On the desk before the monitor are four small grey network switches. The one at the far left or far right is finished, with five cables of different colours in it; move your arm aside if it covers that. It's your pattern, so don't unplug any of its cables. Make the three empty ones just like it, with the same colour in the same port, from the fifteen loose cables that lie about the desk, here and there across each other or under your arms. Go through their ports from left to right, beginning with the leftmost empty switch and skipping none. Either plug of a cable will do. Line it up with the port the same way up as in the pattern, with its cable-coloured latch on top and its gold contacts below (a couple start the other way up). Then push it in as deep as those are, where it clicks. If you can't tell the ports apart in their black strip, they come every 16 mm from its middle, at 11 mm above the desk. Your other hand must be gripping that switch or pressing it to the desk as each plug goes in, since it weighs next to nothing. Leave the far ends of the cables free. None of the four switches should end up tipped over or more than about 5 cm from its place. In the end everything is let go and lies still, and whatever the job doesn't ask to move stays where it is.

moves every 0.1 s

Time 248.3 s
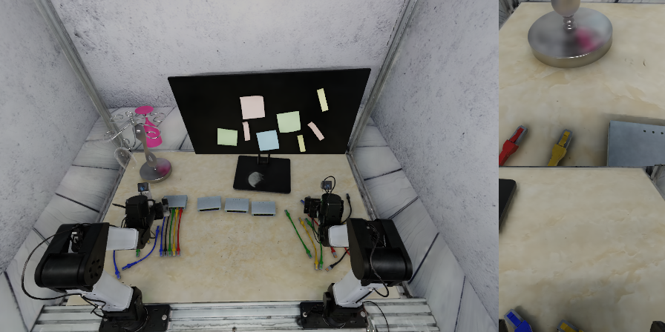C548 R571701390516547587599492486088 L400699385479547586598507521088

R500485497496499501490 L500485497496501499491
R499470495492498502490 L501470495492502498491
R498449491488497503483 L502450491488504497483
R497439488485496504488 L501441487485504496488
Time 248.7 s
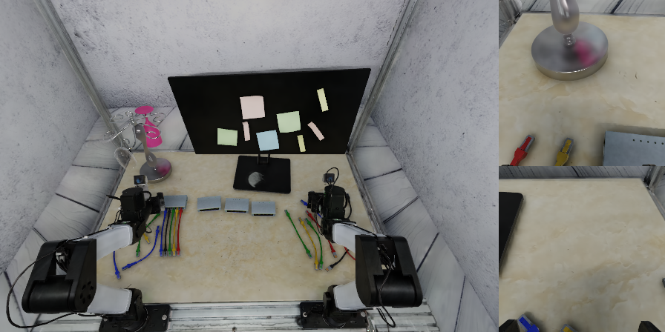C548 R571688390514549586599493488070 L400686386481548585598506519071

R496449475478495504482 L502451475478505496482
R494464464472495505488 L505466464471506496488
R491473455469495505482 L507474454468506496481
R490473450469495505488 L508474449468506496488
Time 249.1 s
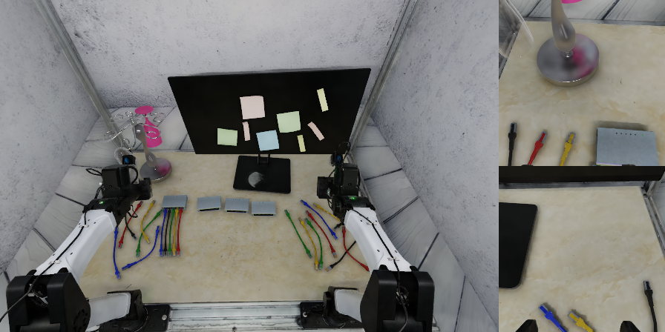C548 R570670387510559580600495492050 L401667383486559579599505514051

R489470446470495504485 L509472444469506497486
R489467442471495504491 L509470441470506497492
R488468439472495504495 L510471437471505497495
R487471437472495503500 L510474436471505497500
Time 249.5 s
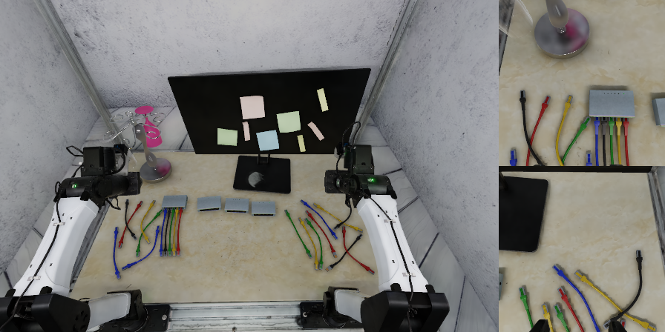C548 R568652374505575565600496496036 L403649370491576565600504508037

R487481441473495503500 L510484439473505498500
R487488445475495503500 L510490444474505498500
R490499458480497502500 L507501457480503498500
R493504471486498502500 L505505470485502499500
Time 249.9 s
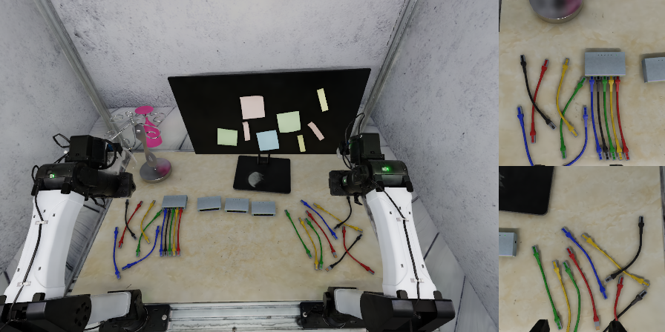C548 R566646363502585553600498499036 L405643359494585553600504505036

R495507482490498501500 L504508480490502499500
R497504489494499501500 L503505487493502499500
R497501493496499501500 L503502492496502499500
R497499495 L503501494497502500500
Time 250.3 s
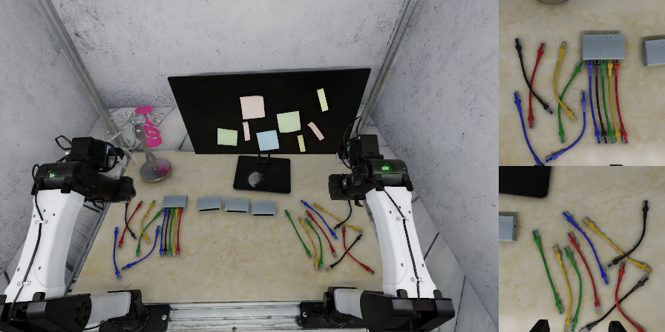C548 R565648359502589546600498500036 L405645355495589546600503504036

R497499497 L502499496
R498499498 L501499498
hold
hold
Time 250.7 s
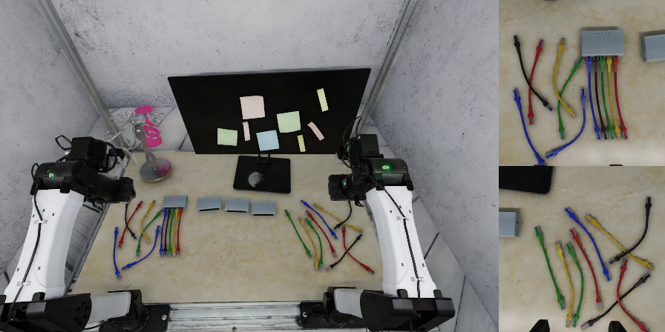C548 R564648358501589545600499501036 L406645354495589545600504503036

hold
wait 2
R489506506502495500500 L491509501502498500500
R477513510504490500500 L481519500504497500500
R468519515505487500500 L474529500506496500500
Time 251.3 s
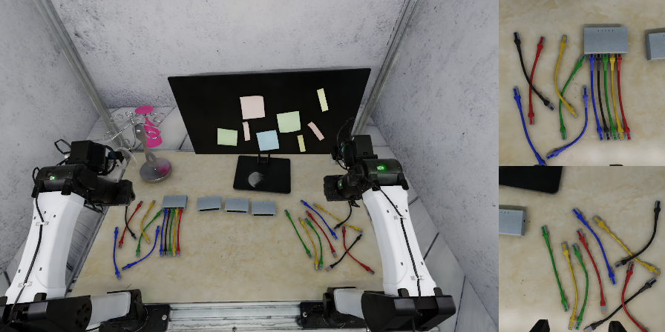C548 R560650359498589545600499508036 L403649353495590544600503505036

R465520517506486500500 L470529501508495500500
R466515520508486501500 L472526506511497501500
R465514522509486501500 L472525509512497501500
R465514522509486502500 L473526510512498501493
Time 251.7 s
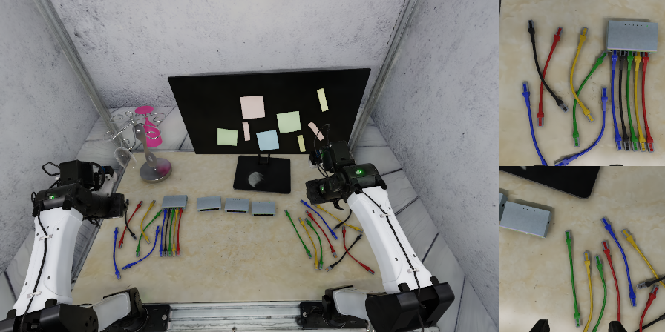C548 R548656363490588547597499524036 L394661351493588547599502512035

R464515523509486502500 L473526510512498502493
R464516523508485502500 L474527510512498502494
R463518524508485502500 L474527510512498503500
R462518524507485503500 L475527510512498503500
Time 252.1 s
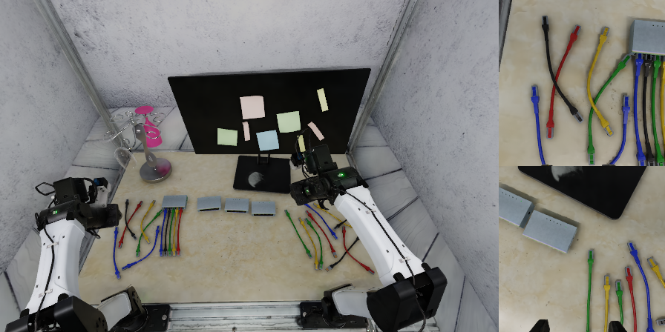C548 R537661367482585549593499537036 L387671351491586551599501516028

R461518523507485503500 L475527510513498503500
R461517523508484504500 L475527509513497503495
R460518522508484504500 L476527509513497504495
R460517521508484504500 L477527510513497504500
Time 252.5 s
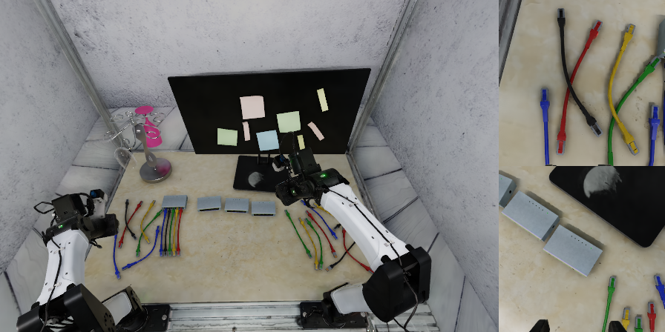C548 R524668373471583548585499553036 L379685351488582556598500521023

R459517522507484504500 L478527510513497505500
R460517521507484504495 L478528510513497505500
R460518520507484504495 L478530510513497505500
R460518519507483505494 L479531509512497505500
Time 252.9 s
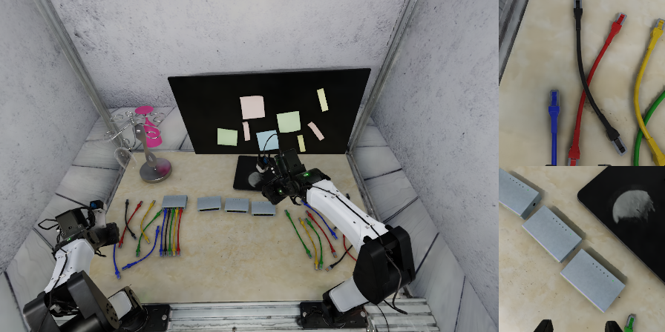C548 R513673377462580546577500564032 L375695351485578560597500525023

R460519518506483505500 L480531510513496505500
R460520518506483505495 L482528510513496506500
R460519518506483506500 L483525510513496506500
R459516519507483506495 L486510510512497506500
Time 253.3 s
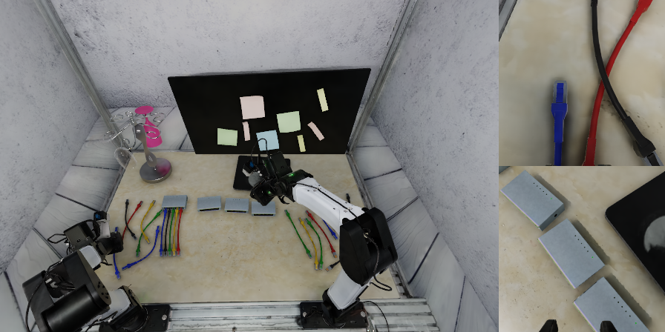C548 R500682382452578539564501577025 L372711351482575563596500528023

R458512520508482507500 L488497510511498505500
R457510521508482508495 L490489509509498505500
R457510520508482508500 L493492505507498503500
R458512518507482508495 L496496502504498501500
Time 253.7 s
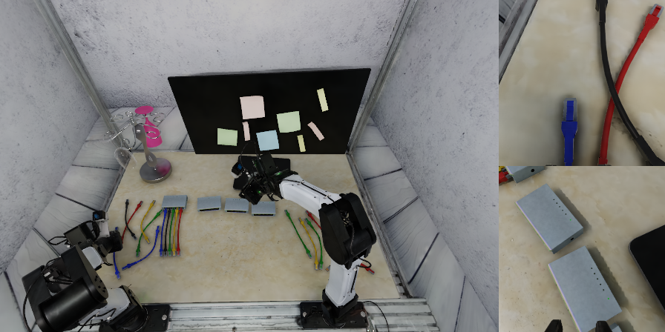C548 R490688386443575533552501585020 L369709353478570568596503528023

R459513517506482508500 L498498500503498500500
R460515516506482508500
R460516516506482508500
R461518514505482508494
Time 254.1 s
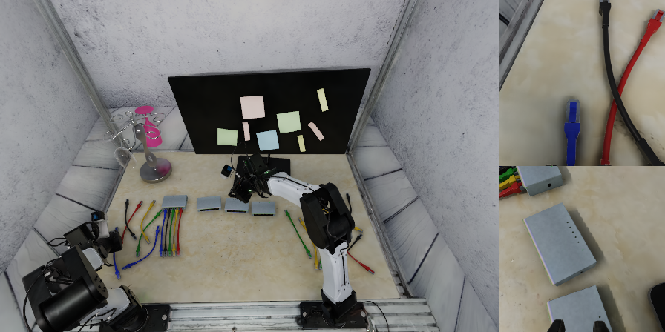C548 R478695391435571525537501593017 L369709353477569569595502530023

R462518513504482507494
R473511508504487506500
R477510506503488506500
R480510504502489505500
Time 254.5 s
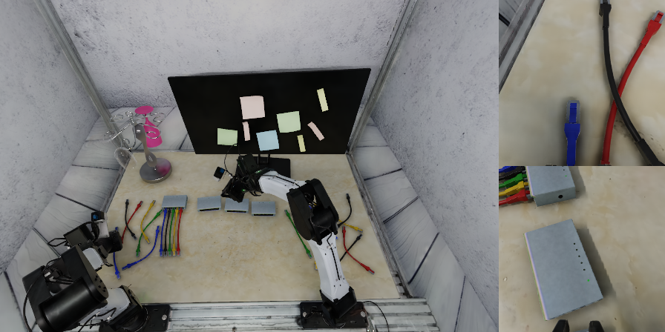C548 R468701394428567517523500597012 L369709353477569569595502530023

R478511506502489505500
R482513503501490504500
R486513499500491503500
R489511499499493503500
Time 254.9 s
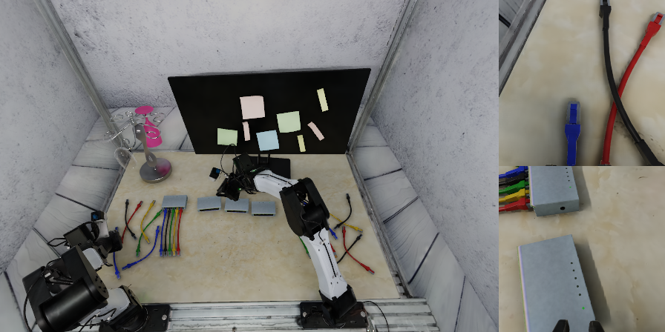C548 R463704397425564513516499599012 L369709353477568569595502530023

R490510499499494502500
R491510498499494502500
R492511497498494502500
R492512497498494502500
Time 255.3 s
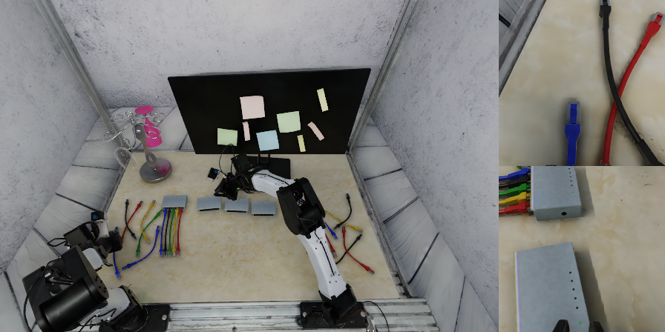C548 R460705397423563510512498599012 L369709353477568569595502530023

R493511497498495501500
R495509496498496501500
R497507495498497501500
R499506495498498501500
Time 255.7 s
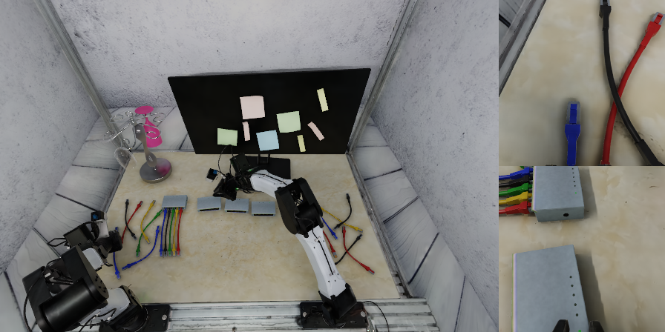C548 R459706398422562508509498600012 L369709353477568569595502530023

R499506496
R499506496
R499506497
R500506498
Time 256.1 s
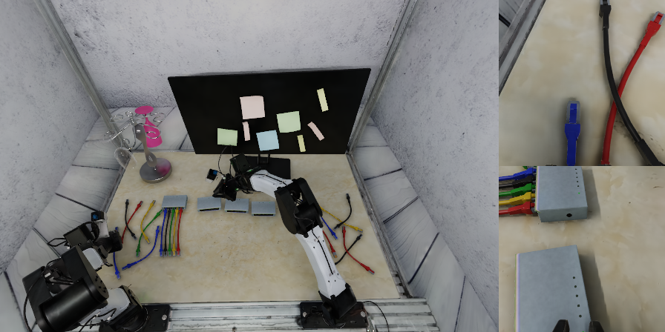C548 R459707397422562507508500600012 L369709353477568569595502530023

R500504499
hold
hold
hold
L497506501500502500500
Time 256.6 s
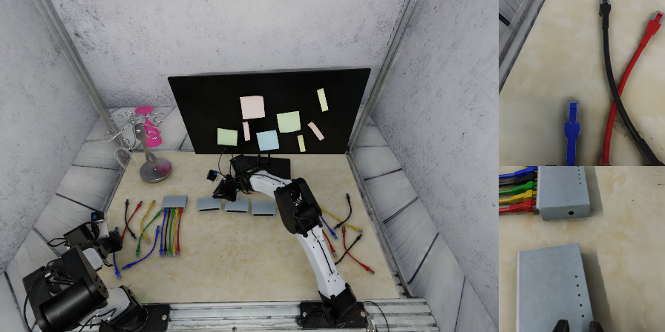C548 R459708397422562506508500600012 L369709353477569569595502530023

L495510501
L494513502500504500500
L495511504501505501500
L496505506502504502500
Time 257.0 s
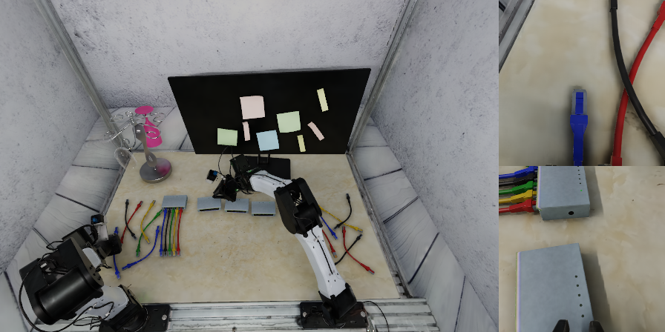C548 R459708397422562506508500600012 L367714352479571568596500529023

L497502507503503503500
L497502508503503502500
L497506507502502502500
L497508506
